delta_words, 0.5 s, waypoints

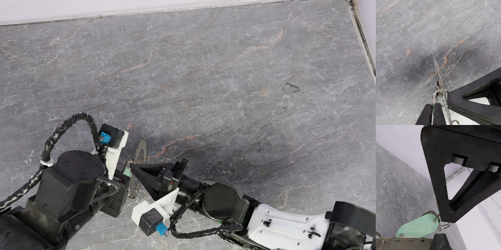R -101 580 106, -92 1 40, 25 -78 58, 2. L -133 556 105, 25 78 57, 92 -1 -40, 2. Camera 741, 0 94 33, 100 0 0

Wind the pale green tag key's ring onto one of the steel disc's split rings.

R right 2 up 5 away 3 tipnear 1 cw 1 tipleft 1 close 2 L right 6 down 2 away 3 tipaway 1 close 2
